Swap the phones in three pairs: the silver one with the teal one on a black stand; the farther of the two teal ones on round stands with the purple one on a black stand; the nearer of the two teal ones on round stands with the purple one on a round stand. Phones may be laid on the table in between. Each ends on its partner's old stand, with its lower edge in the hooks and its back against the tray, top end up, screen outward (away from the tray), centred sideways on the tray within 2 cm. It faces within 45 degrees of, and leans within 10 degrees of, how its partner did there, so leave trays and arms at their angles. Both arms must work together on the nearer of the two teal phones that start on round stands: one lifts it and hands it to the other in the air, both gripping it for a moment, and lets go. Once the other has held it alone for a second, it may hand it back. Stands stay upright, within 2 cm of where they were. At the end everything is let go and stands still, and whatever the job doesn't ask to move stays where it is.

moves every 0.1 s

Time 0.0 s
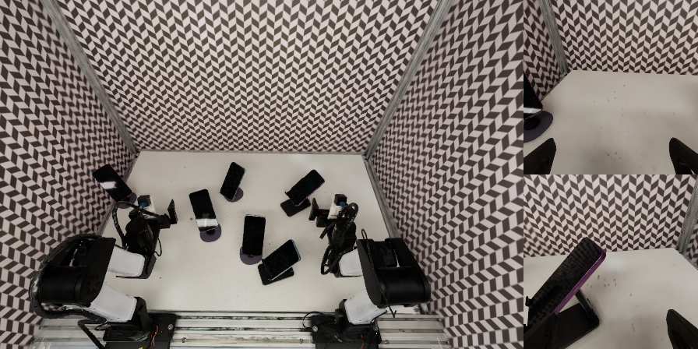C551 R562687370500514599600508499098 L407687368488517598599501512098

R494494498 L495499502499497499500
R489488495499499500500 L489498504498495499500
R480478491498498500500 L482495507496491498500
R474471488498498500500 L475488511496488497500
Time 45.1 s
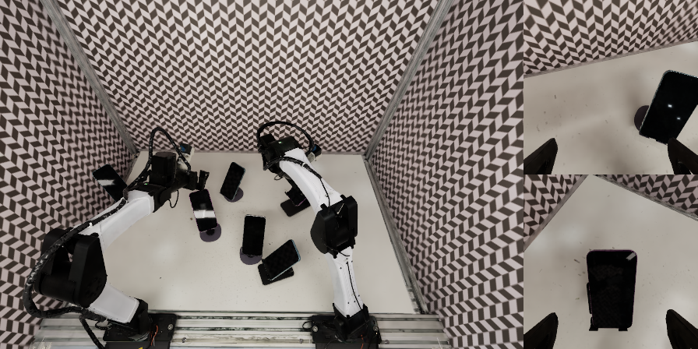C551 R539670384556575535550502414097 L442671392526557578595499469095

L550517500501520500500
L546513501501519500500
L540510502501516500500
L535508502502514500500
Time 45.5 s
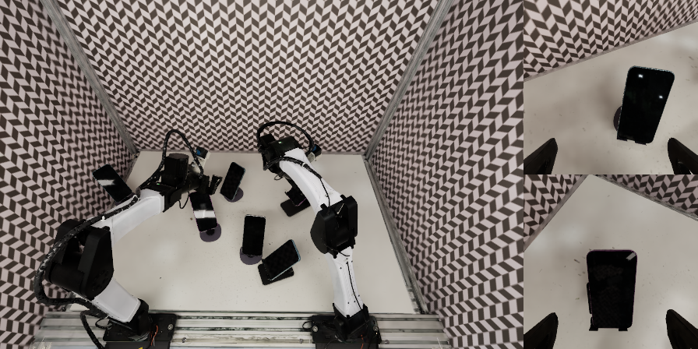C551 R539670384556575535550502414097 L454674392538557573589500454095

L530508501501512500500
L526509500501511500500
L520509501500508500500
L518508501500508500500
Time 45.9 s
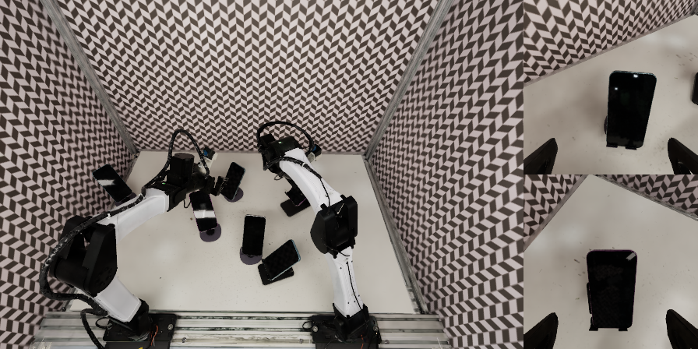C551 R539670384556575535550502414097 L459674392543556571585501447095

L518508501500507499500
L519509500499507499500
L519510500499507500500
L519510500499508500500
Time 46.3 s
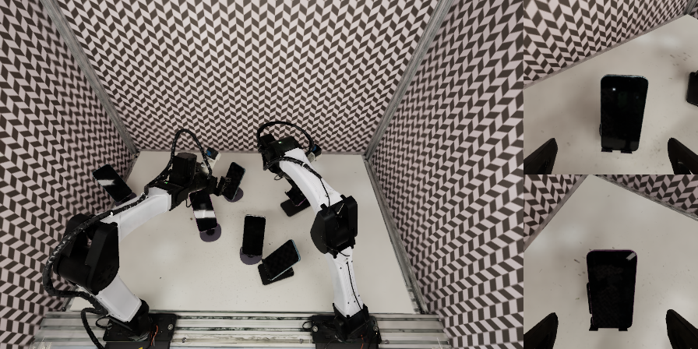C551 R539670384556575535550502414097 L462674392546556569583501444095

L515510500499506500500
L512510499499505500500
L510510499498504500500
L510510499498504500500
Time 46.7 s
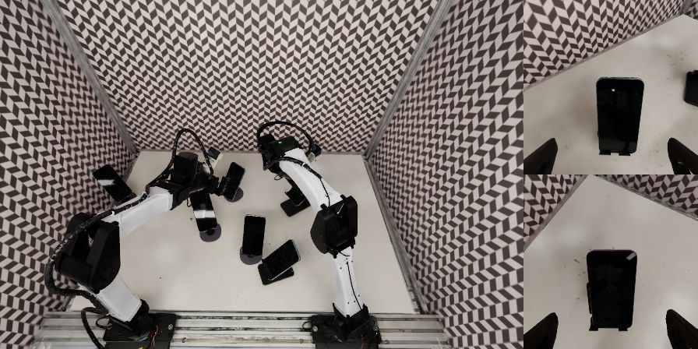C551 R539670384556575535550502414097 L463674392547555569582501442095

L509510499498504500500
L509511499498503500500
L507511499498503500500
L505506499
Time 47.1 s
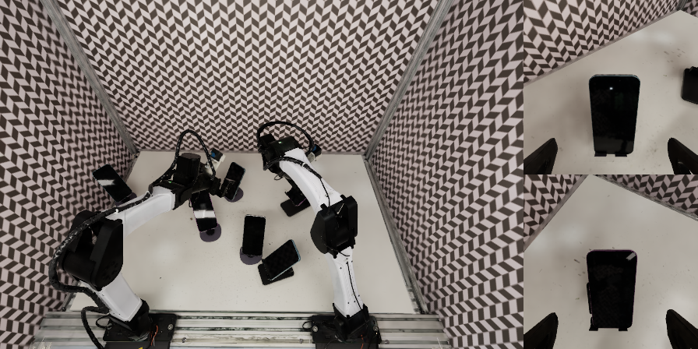C551 R539670384556575535550502414097 L465676392549557566580500441095

L502501500
hold
hold
hold
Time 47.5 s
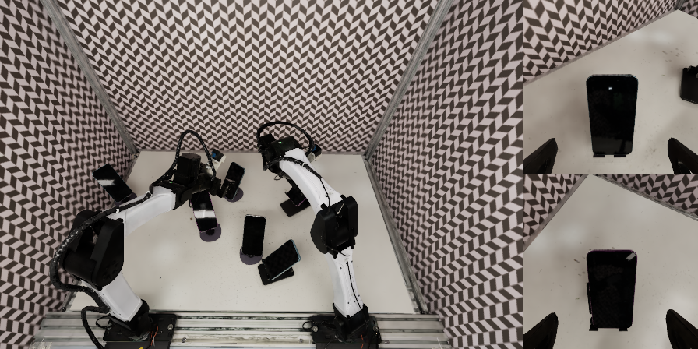C551 R539670384556575535550502414097 L466677392550557566580500440095

hold
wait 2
L504504506
L508509511
L513514519
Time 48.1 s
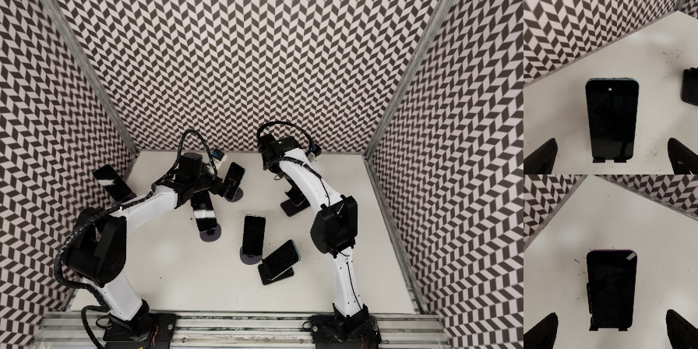C551 R539670384556575535550502414097 L467678394550556566579500439095

L515517521
L513514520
L510510517
L507507515501497499500
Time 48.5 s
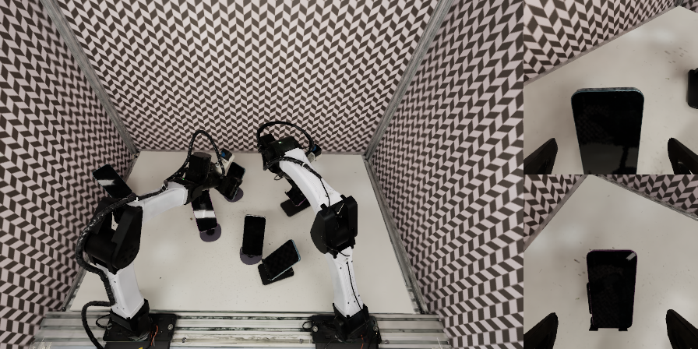C551 R539670384556575535550502414097 L473683399552557564578500437095

L505505514501497499500
L504506512501497499500
L503505510500497500500
L502505509500497500500
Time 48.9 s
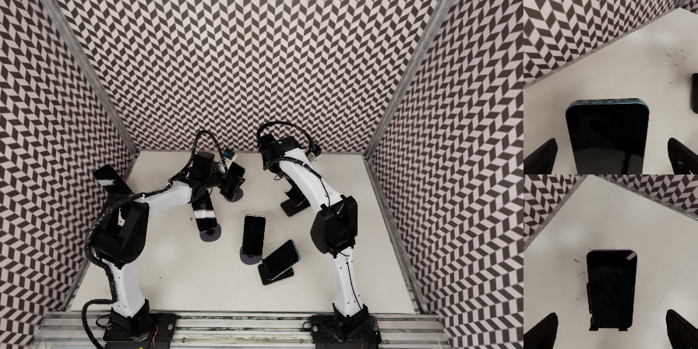C551 R539670384556575535550502414097 L475685402552556565578500437095

L502505509500497500500
L502506509500497500500
L501507508499497500500
L500505506499497500500
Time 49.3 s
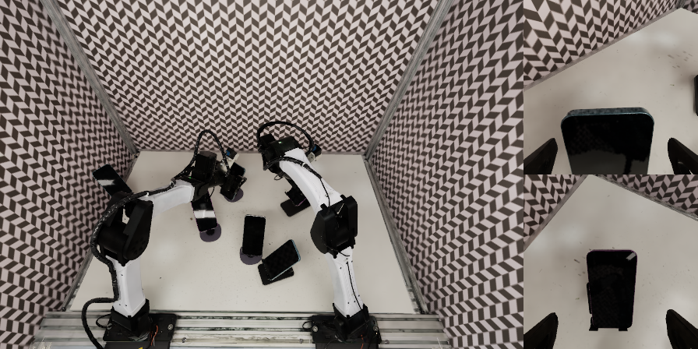C551 R539670384556575535550502414097 L476686403552555565578501437095

L499503504499497500500
L498502503499497500500
L498502503499497500500
L498502503499497500500
L498503502499497500500
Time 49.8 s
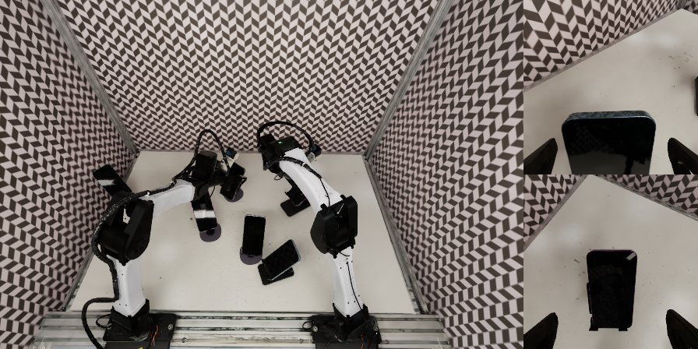C551 R539670384556575535550502414097 L476686404552555565578500438095

L498503502499497500500
L498503501
L499502500
hold
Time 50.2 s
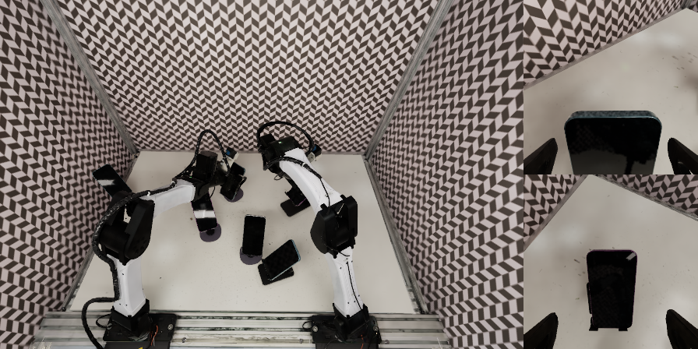C551 R539670384556575535550502414097 L476686405550556566580500439095

hold
hold
L500500500500500500465
L500500500500500500465
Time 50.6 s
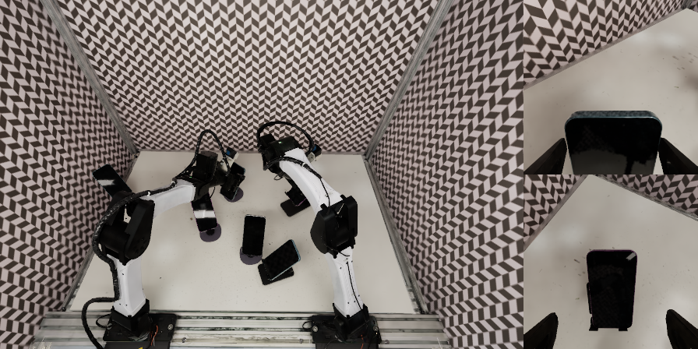C551 R539670384556575535550502414097 L476686405550556566580500440079

L500500500500500500482
L500501500500500500491
L500500500500500500491
L500500500500500500491
R503507502 L502486502502501499490
R506514504 L503472505505501498490
R513526509 L502463503505500498490
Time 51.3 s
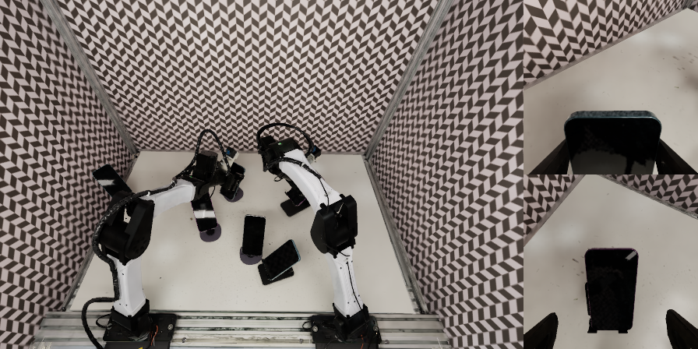C551 R539672384556575534550502414097 L476686405550556566580500440071

R520531513500500500500 L500455501505500498490
R516519513 L499459499504500498490
R514509515504499503500 L493458496503501499490
R512505516505498503500 L489455495503501500490
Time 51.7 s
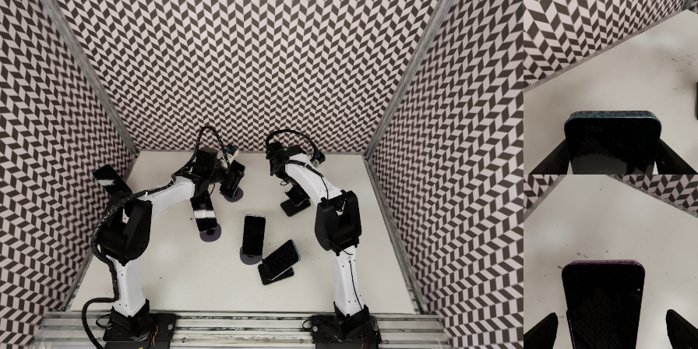C551 R546682386559575530548497412097 L476683405550557565580500440071

R512505514504498503500 L478460498499502504490
R512503512504498502500 L470465500496503506490
R507496509504499503500 L459476504492504510490
R502493506504498502500 L454491503488505513490
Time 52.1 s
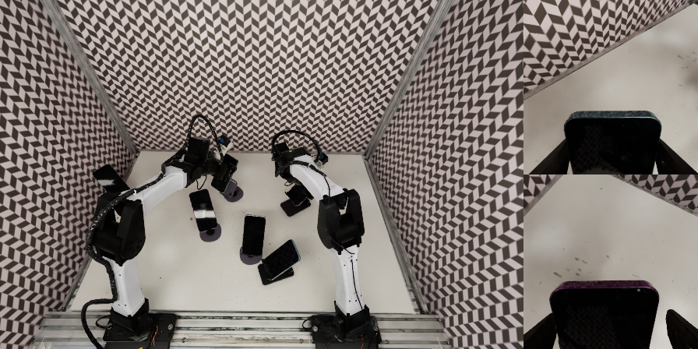C551 R550686389558576530549497413097 L467675408545563563580502440071

R499491503504498502500 L466500498488505511490
R499491502503499502500 L468517494483506512490
R499491500503499502500 L466528489480507513490
R499491500503499502500 L471523490482507511490
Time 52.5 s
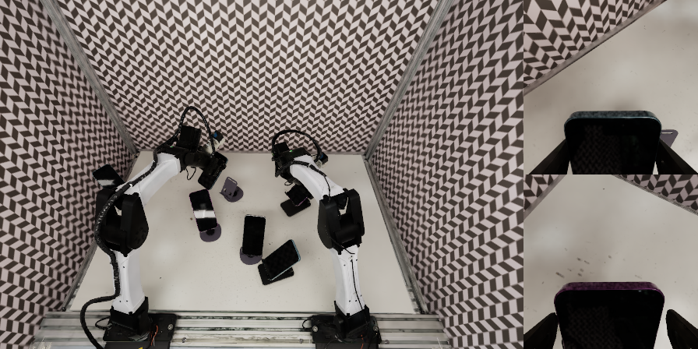C551 R550686390558576531550498413097 L457678411538576553578504438071

R500491500503499502500 L464519488483506512490
R500492500 L461516486483505512490
R500496500 L464513486485505511490
L461518482484504512490
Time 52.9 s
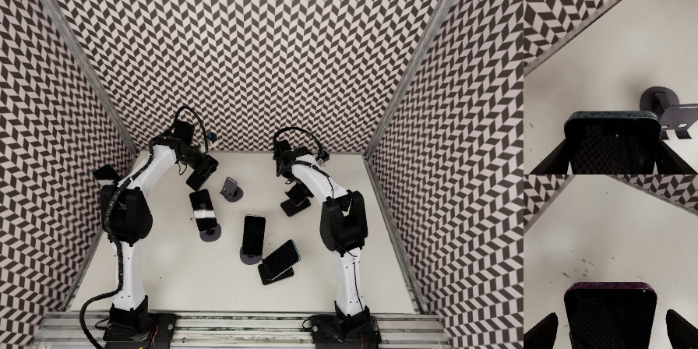C551 R550684390556576534550501414097 L447683411531585542576504436071

R500503500 L458522478483504514490
R500503500 L459522477484503514490
L460527477483503514490
R500502500 L463531476482504514490
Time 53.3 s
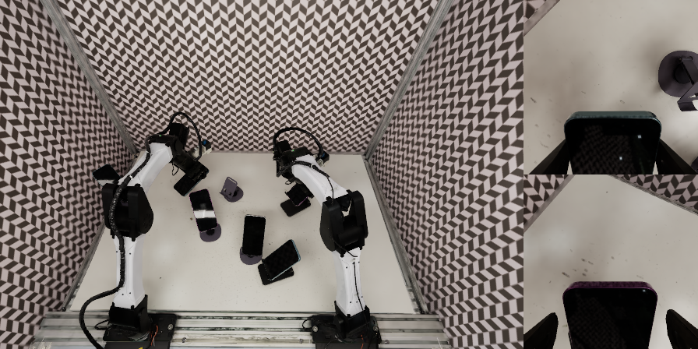C551 R550684390556576534550501414097 L436691408520593530575505434071

L468529479483504512490
L473533480484504511490
L477533480485503509490
L481527483488503508490
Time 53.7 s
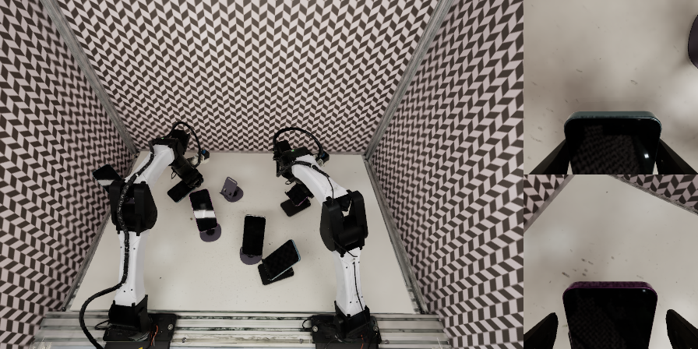C551 R550684390556576534550501414097 L430702406511598517573504431071

L486524485491502505490
L489519488494501503490
L491517489495501502490
L492516490495501501490
